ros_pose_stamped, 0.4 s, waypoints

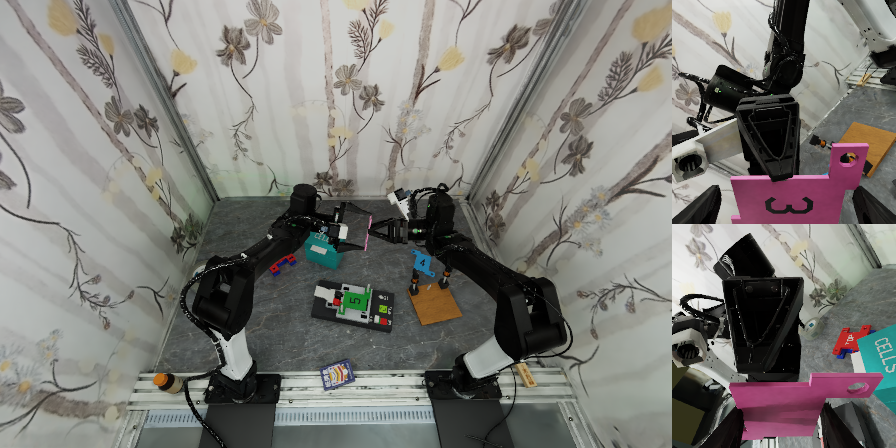R 341 -60 299, 6 99 -8, 70 -10 -71, 53. L 334 -32 306, -21 -97 -7, -67 19 -72, 94. Camera -130 52 908, 63 -1 -78, -2 -100 0
right_pose: {position: {x: 0.3408, y: -0.0603, z: 0.2989}, orientation: {x: -0.687, y: -0.258, z: -0.279, w: 0.619}}
right_gripper: {position: 0.0535}
left_pose: {position: {x: 0.3340, y: -0.0317, z: 0.3061}, orientation: {x: 0.199, y: -0.703, z: 0.602, w: 0.322}}
left_gripper: {position: 0.0939}

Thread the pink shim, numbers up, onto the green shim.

right_pose: {position: {x: 0.3411, y: -0.0607, z: 0.2989}, orientation: {x: -0.687, y: -0.257, z: -0.279, w: 0.619}}
right_gripper: {position: 0.0475}
left_pose: {position: {x: 0.3392, y: -0.0376, z: 0.2946}, orientation: {x: 0.208, y: -0.701, z: 0.597, w: 0.330}}
left_gripper: {position: 0.0945}
